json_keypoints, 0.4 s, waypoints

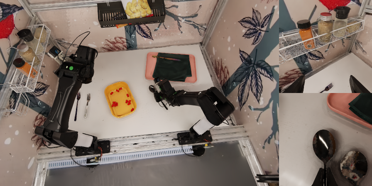R 310 -117 27, 56 31 -77, 38 -92 -10, 3. L 310 357 387, 50 80 -32, 85 -53 0, 69. Camera -170 25 945, 47 -3 -88, -10 -99 -2
{"right": {"points": [242.4, -154.5, 118.9, 305.4, -106.5, 28.0, 314.2, -127.9, 25.8]}, "left": {"points": [250.2, 260.1, 425.5, 348.1, 333.2, 387.4, 272.7, 380.2, 387.4]}}

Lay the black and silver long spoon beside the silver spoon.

{"right": {"points": [240.1, -151.4, 106.3, 304.6, -99.0, 19.2, 312.8, -117.1, 16.7]}, "left": {"points": [250.2, 260.2, 425.6, 348.4, 333.1, 387.5, 272.5, 380.5, 387.5]}}
